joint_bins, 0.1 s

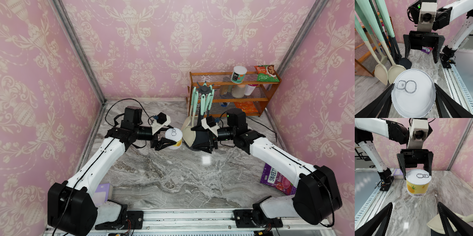R joints 24 80 56 -5 -64 -27, 262 -22 257, -1 98 -21, 100 1 0, 87. L joints -16 75 62 -28 59 35, 271 73 264, 13 -93 -34, -99 -15 4, 73. Camera -121 60 857, 63 -1 -77, -1 -100 1

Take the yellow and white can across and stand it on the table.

124 125 130 120 128 125 240 130 129 125 134 126 126 171
